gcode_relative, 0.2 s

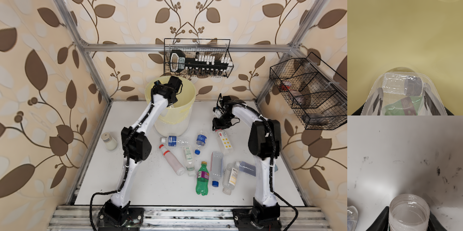R 470 -209 24, 8 18 -98, 22 -96 -16, 43. L 546 119 191, 60 18 -78, 49 -85 18, 55. Camera -57 63 802, 63 1 -77, 1 -100 0

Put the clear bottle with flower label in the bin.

T1 G91 G1 X-0.7 Y-0.4 Z15.1 A0.0 B0.0 C0.0 S10.8
T2 G91 G1 X-7.6 Y2.3 Z-18.1 A1.7 B3.4 C-0.1 S28.3
